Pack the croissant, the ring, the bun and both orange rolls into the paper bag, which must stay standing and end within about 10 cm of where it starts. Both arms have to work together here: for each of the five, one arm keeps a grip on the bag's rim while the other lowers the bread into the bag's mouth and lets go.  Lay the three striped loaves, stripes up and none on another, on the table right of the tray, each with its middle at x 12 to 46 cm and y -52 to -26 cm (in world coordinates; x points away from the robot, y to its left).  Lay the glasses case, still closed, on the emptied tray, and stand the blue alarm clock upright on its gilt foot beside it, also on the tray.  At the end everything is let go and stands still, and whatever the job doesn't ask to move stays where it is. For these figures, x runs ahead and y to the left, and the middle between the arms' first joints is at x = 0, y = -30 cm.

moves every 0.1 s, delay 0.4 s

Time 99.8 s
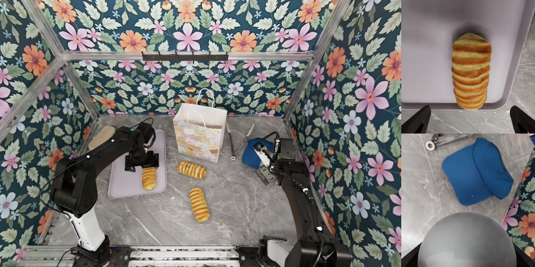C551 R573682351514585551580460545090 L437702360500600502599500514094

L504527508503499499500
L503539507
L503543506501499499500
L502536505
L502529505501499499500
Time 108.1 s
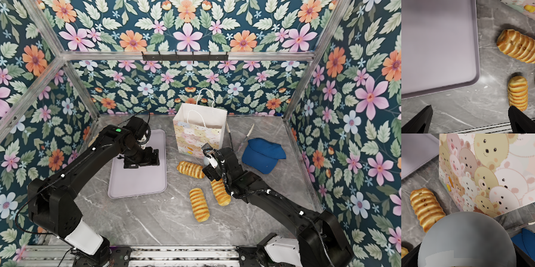C551 R511681360469558576576467556090 L442683355518597515598481501090

R408456531510491531490 L453496569514517501500
R411464534510490530490 L451499567513516502500
R414475537509490529490 L447502562513515502500
R417481537509489528490 L443505557513515503500
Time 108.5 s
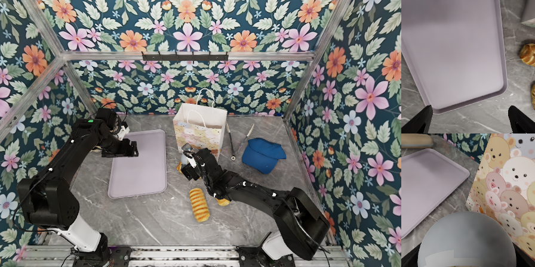C551 R483680364451547574575480563090 L418681371519596522598483488090

R420489534510489527490 L440510549512514503500
R423494531511489527490 L437513544512514503500
R439510522510490524490 L434516538512512504500
R453524514508492520490 L432518535513511504500
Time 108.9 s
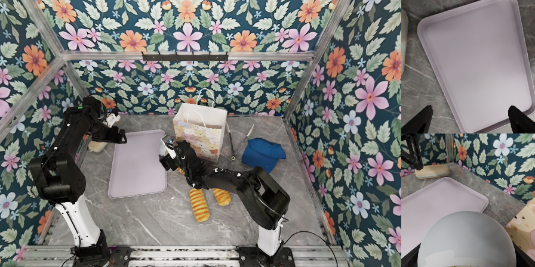C551 R461682375439536571573489568090 L402684389518595527597487479090

R473527505506494515490 L440521529512510504505
R483522502505496513490 L447523528512508504505
R488502500506497513490 L473522522509507502500
R490500500505498510490 L492519520508507501500
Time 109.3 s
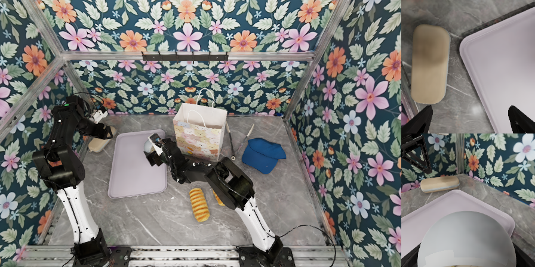C551 R442695386430525567568497573090 L379693401516593532596493472090

R492500499503498508490 L502506518508506500500
R492500499502498506490 L505499516508505500500
R493500498501498505490 L505496515507504499500
R493500499501498504490 L505496513506504499500
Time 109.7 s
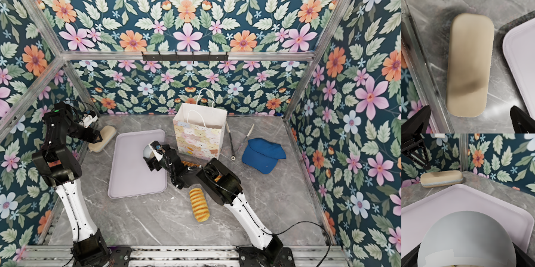C551 R439705387427519565566499575090 L362704405514593534595497469094

R493500498501498504490 L504495512506504498500
R493500498501498504490 L504495512506503498500
R494500498501498504490 L503495511506503499500
R496500498 L502495509505502500500
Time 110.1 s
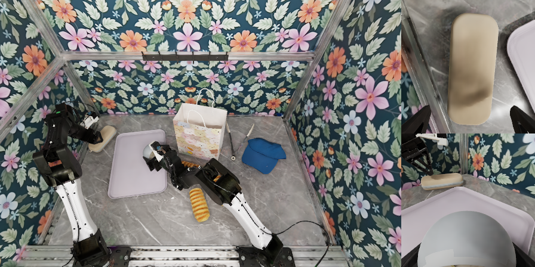C551 R439706387426517566566499575090 L362706407514593535595498467094

R497500498 L501495506503501500500
R498500498 L500497503
R499499498 L499497501
R499500499
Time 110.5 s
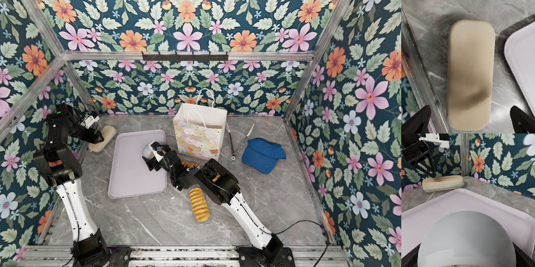C551 R437706387425513565566500575090 L363705409516591538594498465094

L500502498
L500503497
L500503497
L500502497
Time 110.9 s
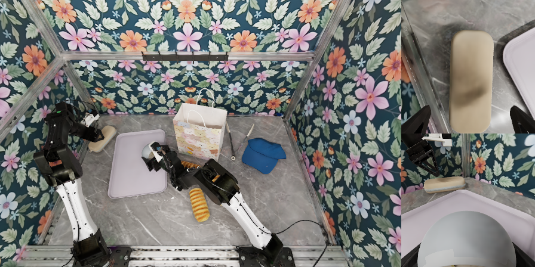C551 R437706387425513565565500576090 L363704410516590540593499464094

L500502497
L500502498
L500502498
L500501498
hold
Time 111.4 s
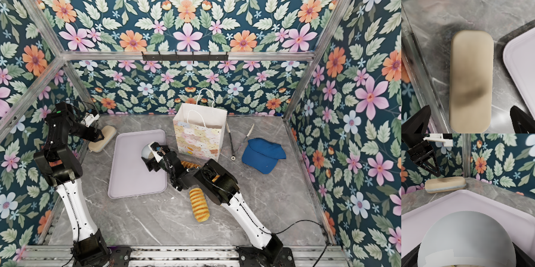C551 R437706387424513564565501576090 L363704410517590540593499464094

hold
hold
hold
hold
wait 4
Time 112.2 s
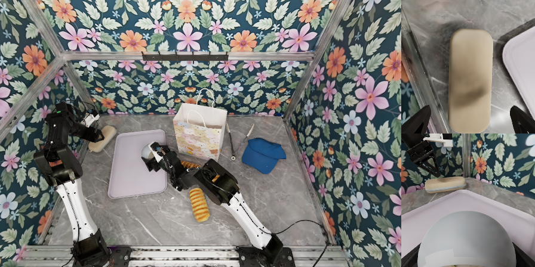C551 R437706387424513564565501576090 L364705410517590539593498464094

hold
R500500500500501500514
R500500500500501500505
hold
hold
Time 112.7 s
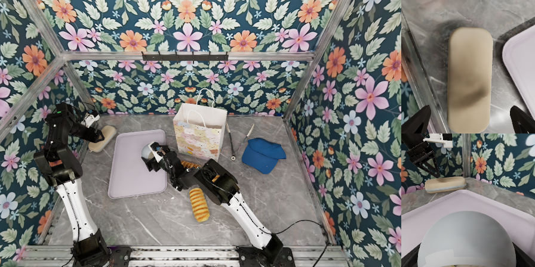C551 R437706387424513564565501576090 L364705410517591539593498464094

R501502499
R501503499
R502494499499500498500 L501510508501501501500
R502485499 L502522516502502501500
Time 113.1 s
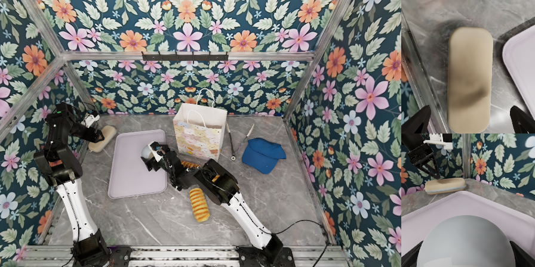C551 R436705387424512564565501576093 L364705410517591539593498464094

R506476497498500497500 L504534520
R509464494497500497500 L507543521500502500500
R521454485495500494500 L506540520
R531452476492500491500 L504531519
R538451470490500488500 L499514516503499501500
R540452469488500485500 L496501514505499501500
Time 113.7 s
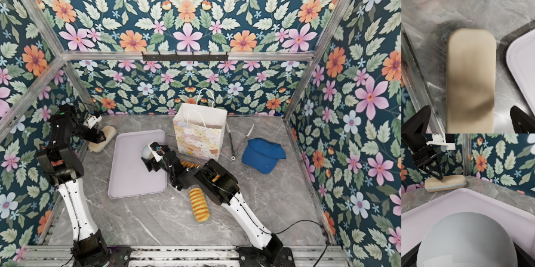C551 R437704386425516564565501576093 L365712412517591538593498463094

R540460468488500485500 L496495511505499501500
R542470467487500485500 L496495510504499501500
R537488471488500486500 L497496509503499501500
R532500475489500488500 L498496508503499501500
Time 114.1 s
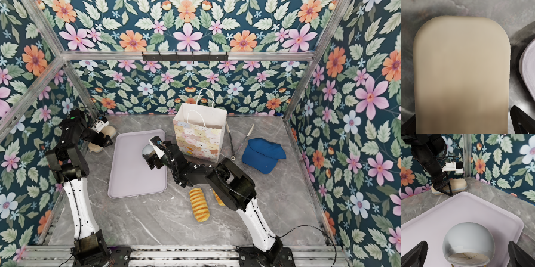C551 R445685379426525563565501576093 L367722414519592535592496461094

R522511483491500490500 L498498506
R516515488493501492500 L499503502
R511512492495501495500 L500503501
R509507494497500497500 L500503500
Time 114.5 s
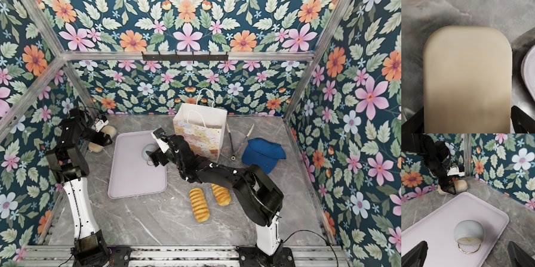C551 R453671372428532561565501576093 L367720416518591538592498462094

R509504495497500498500 L500503500
R508503495498501498500
R507501496
R505497498
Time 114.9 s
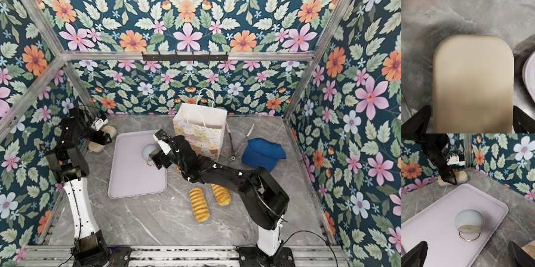C551 R455674369430540559565501576093 L366720417517590539593499462094

R502496499
R501498500
R501501501
R500502501
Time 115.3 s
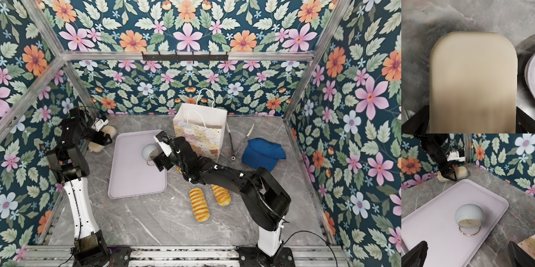C551 R457675368431542559565501576093 L366721417517591539593498462094

hold
hold
hold
L500500500500500500460
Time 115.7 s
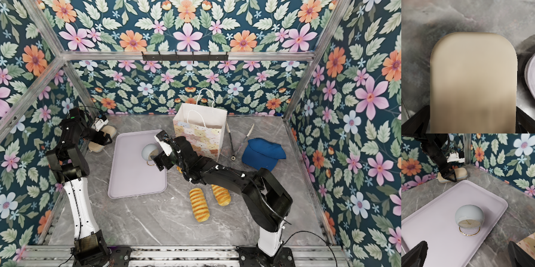C551 R458674368431542559565501576093 L366721417517591539593499462094

L500500500500500500460
L501500500500500500460
L500500500500500500460
L501500500500500500460
L501500500500500500460
L500493499502498500490
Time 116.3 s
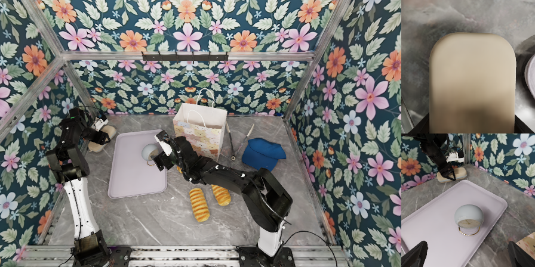C551 R458674368431542559565501576093 L366721417517591539593499462071

L499487497504497501490
L504464497506491502490
L509442499506486502490
L528437491504481501490
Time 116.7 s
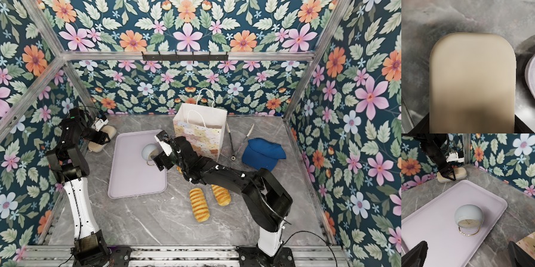C551 R458674368431542559565501576093 L366721417517590539593499463071

L544436484504477501490
L559450470503474500490
L561463467504471500490
L559479468506472500490
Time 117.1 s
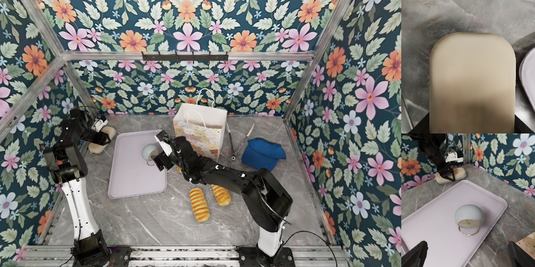C551 R458674368431542559565501576093 L368718415513591540595499470071

L556489469508472500490
L538508477508477500490
L521522484507481500490
L504524495507486501490
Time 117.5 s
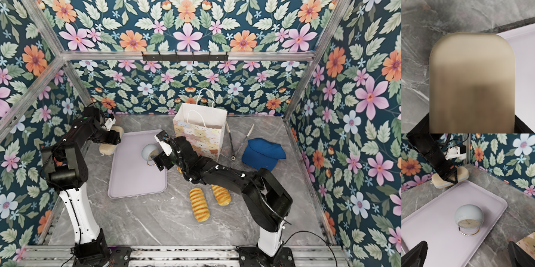C551 R458674368431542559565501576093 L392707401505593538600498492071

L492521499506489502490
L492508505506493502490
L493502506505496502490
L495501503503497501490
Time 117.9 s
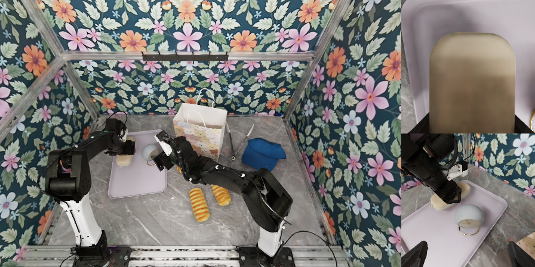C551 R458674368431542559565501576093 L406717390500593537600497507071

L496502500
L496503498
L496504498
L496504497
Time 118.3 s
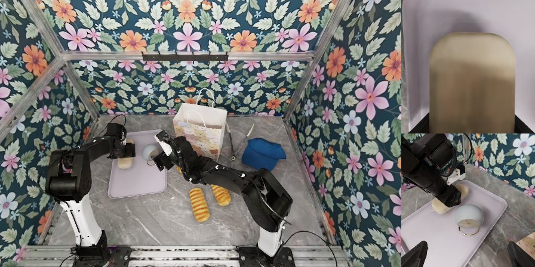C551 R458674368431542559565501576093 L405718391498591541599497512071

L497502498
L497501499
L498499500
hold
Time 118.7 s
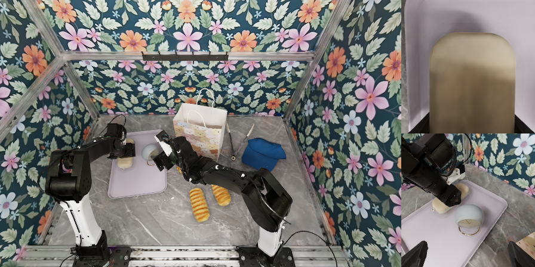C551 R458674368431542559566501576093 L405718392497591542599497513071

hold
hold
hold
hold
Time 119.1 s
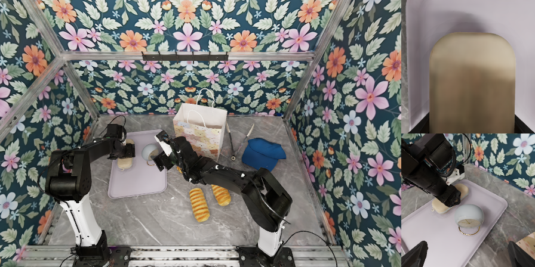C551 R458674368431542559566501576093 L404719391496591542599498513071

L500500500500500500525
L500500500500500500525
L500500500500500500522
hold
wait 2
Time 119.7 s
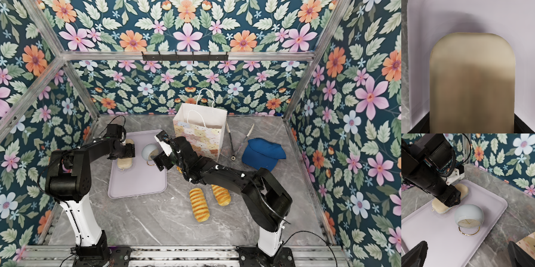C551 R457674368431542559566501576093 L404719391496591542599498514093

L501492490497500500500
L502484480495500500500
L502463481495500500500
L502441486498500500500
L502429494502500500500
L501428500504500500500
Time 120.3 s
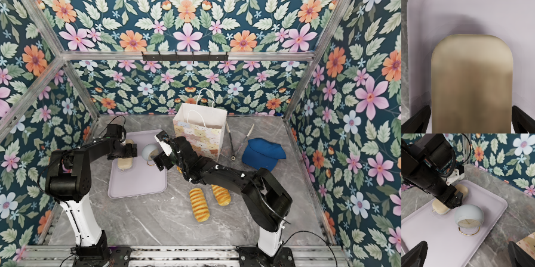C551 R457674368431542559566501576093 L404719391496591541599498514094

L502443497503500500500
L502458494
L502475492
L502482494
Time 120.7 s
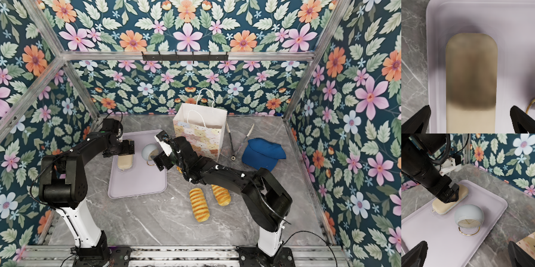C551 R457674368431542559566501576093 L404703389496591541599498514094

L502485496
L501484498
L501483500503501500500
L501483501503501500500
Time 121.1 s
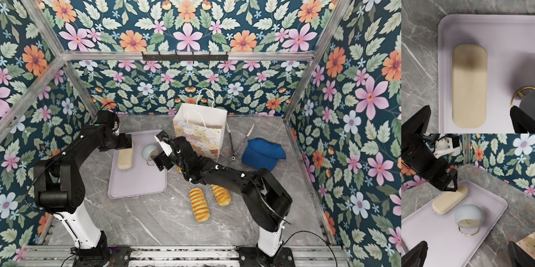C551 R457674368431542559566501576093 L404696388496592540599498514094

L501484501504501500500
L501487501503501500500
L501494500
hold
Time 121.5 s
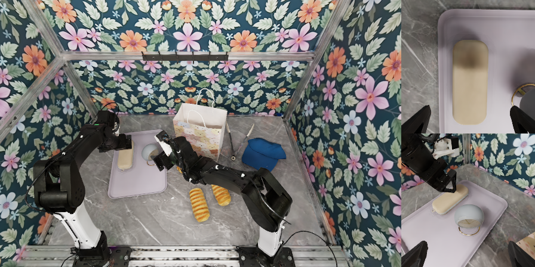C551 R457674368431542559566501576093 L404696387496592539599498514094

L501503500
L501503500
L501503500
L501503500
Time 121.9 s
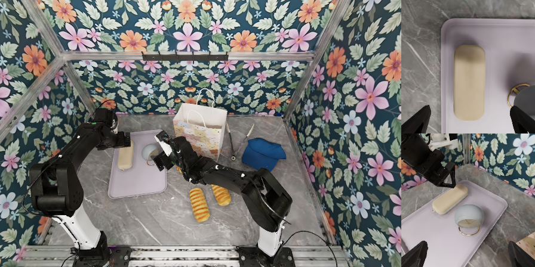C551 R457674368431542559566501576093 L404691387496591542599498514094

L501503500
L500503500
L500503500
L500503500
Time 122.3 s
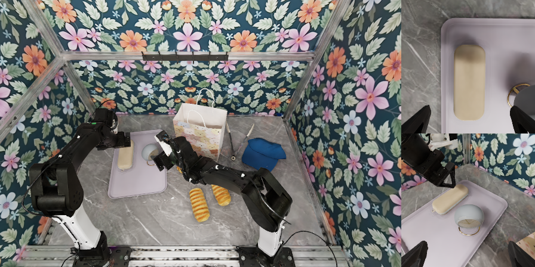C551 R457674368431542559566501576093 L404691387496591542599498514094

L500503500
L500503500
L500502500
L500502500
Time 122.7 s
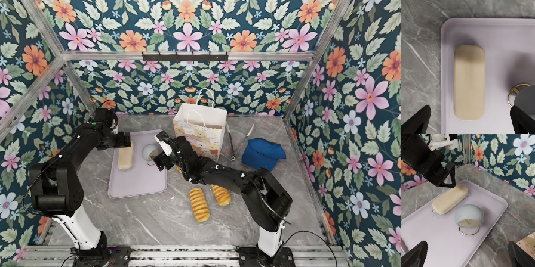C551 R457674368431542559566501576093 L404691387496591542599498514094

L500503500
L500502500
L500502500
L500502500
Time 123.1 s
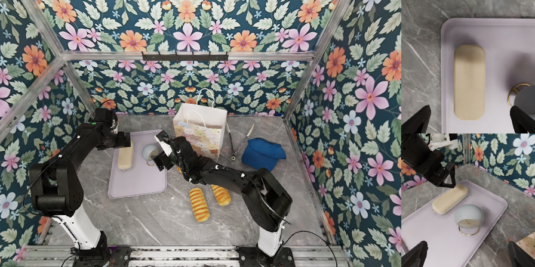C551 R457674368431542559566501576093 L404691387496591542599498514094

L500502500
L500502500
L500502500
L500502500
L500502500
L500502500
L500502500
done
